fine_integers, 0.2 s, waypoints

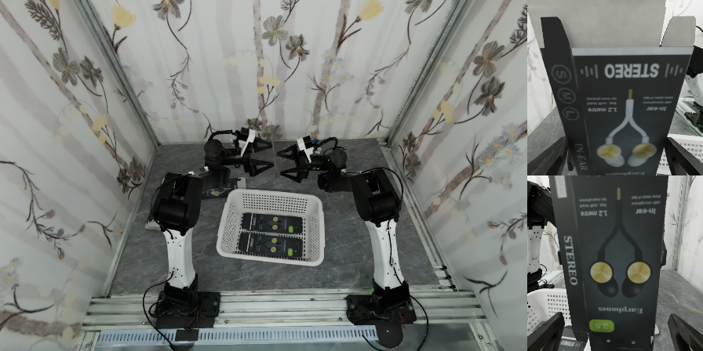R 426 3 208, -11 99 10, 99 12 -8, 94. L 419 47 260, 1 -100 8, -100 -1 4, 89. Camera -155 44 883, 61 3 -79, 2 -100 -2
42584,269,20786,-10955,-11220,-11075,9406,41895,4703,25972,11707,-11179,12287,8944

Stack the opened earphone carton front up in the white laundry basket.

42079,849,20697,-10929,-11273,-10779,9500,41637,4312,26081,11596,-11280,12246,8732
